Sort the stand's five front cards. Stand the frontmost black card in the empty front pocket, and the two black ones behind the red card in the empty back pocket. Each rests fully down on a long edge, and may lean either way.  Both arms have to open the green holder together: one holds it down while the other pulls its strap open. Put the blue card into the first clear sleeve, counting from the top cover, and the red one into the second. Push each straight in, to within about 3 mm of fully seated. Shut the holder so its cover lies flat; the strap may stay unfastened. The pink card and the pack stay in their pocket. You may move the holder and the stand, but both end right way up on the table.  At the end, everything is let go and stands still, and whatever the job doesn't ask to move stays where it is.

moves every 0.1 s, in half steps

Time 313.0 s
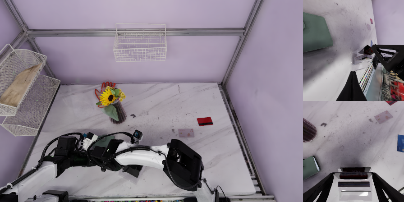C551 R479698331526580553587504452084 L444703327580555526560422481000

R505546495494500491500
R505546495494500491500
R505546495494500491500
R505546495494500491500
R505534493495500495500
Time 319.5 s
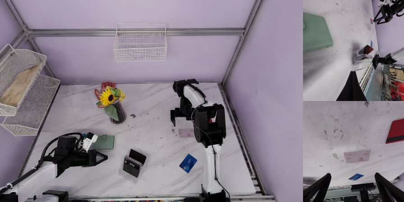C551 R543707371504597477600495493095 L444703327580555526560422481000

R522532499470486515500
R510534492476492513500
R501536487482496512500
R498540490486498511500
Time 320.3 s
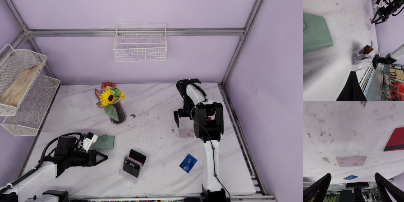C551 R547711372503595469600496499095 L444703327580555526560422481000

R493546495494502510500
R492550493492504510500
R492546493492504510500
R492540493492504510500
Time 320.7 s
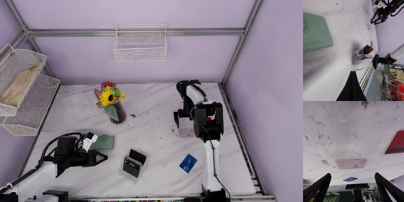C551 R547713372503595469600496499095 L444703327580555526560422481000

R492536491492504510500
R492536490492504510500
R492534491491504508500
R492532491491504508500
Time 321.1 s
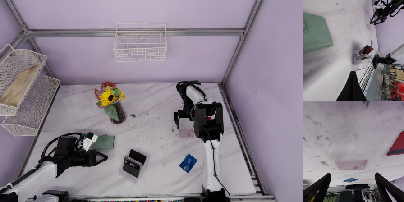C551 R547715372502595468600497499095 L444703327580555526560422481000

R492528493493502508500
R495518495495502505500
R495506497
R498500500
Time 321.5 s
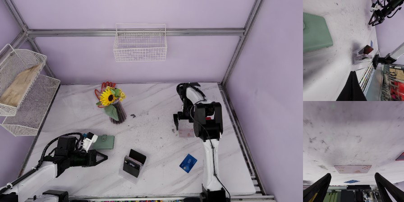C551 R546718371499594466600500497095 L444703327580555526560422481000

hold
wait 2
R503506503
R503512505
R504516507
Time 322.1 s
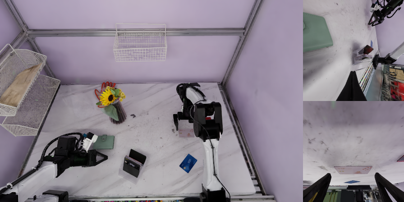C551 R546719371499594465600500497095 L444703327580555526560422481000

R504514507
R504510507
R504508507
R503510505
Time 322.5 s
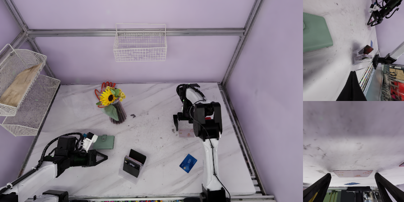C551 R546720372499594465600500497095 L444703327580555526560422481000

R503514503
R502512502
R502510498
R502506498
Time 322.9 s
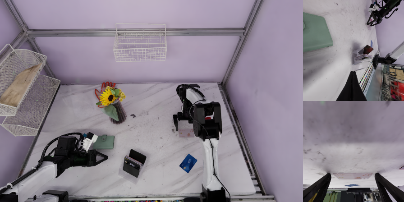C551 R546721372499594466600501497095 L444703327580555526560422481000

R503506497
R503506495
R501506496
R501506496
R503506497
R501506496
R501506496
R501506496
R501506496
R501506496
R501506496498500500484
R501506496498500500484
R502506498500500500491
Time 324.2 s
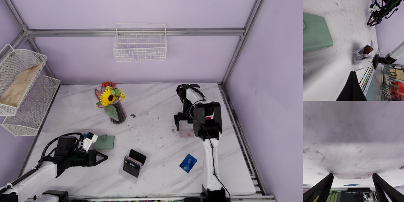C551 R546721372498594466600501497084 L444703327580555526560422481000

R500506500500500500495
R500506500500500500495
R500506500500500500495
R500506500500500500505
R500506500
R500506500
R500506500
R500506500
R500506500
R502506500
R500506500
R500506500
R500506500
R500506500
R500506500
R500506500
R498478498508504498500
R495448497518506496500
R474426483529512492500
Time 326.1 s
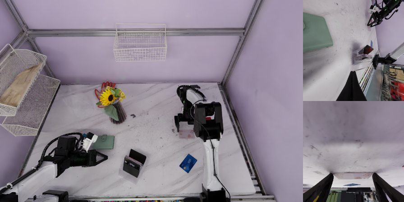C551 R546721369499594466600500496084 L444703327580555526560422481000

R451406480543514489500
R433396484551516489500
R420402491555514490500
R427420493551516491500
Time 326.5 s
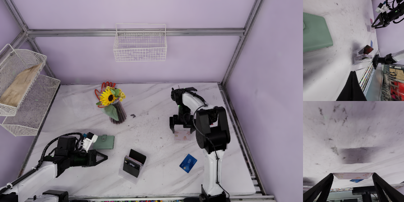C551 R537710362502598482600496492084 L444703327580555526560422481000

R434432490547520492500
R436432487545522492500
R436428489547522492500
R435424485547522492500
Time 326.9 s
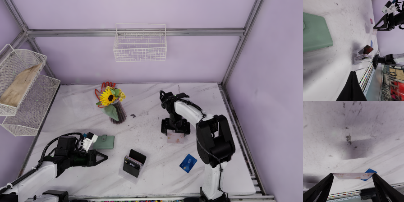C551 R527704356507600498599493486084 L444703327580555526560422481000

R435422483548522494500
R439424483548522494500
R438426481548522494500
R438430479548524494500
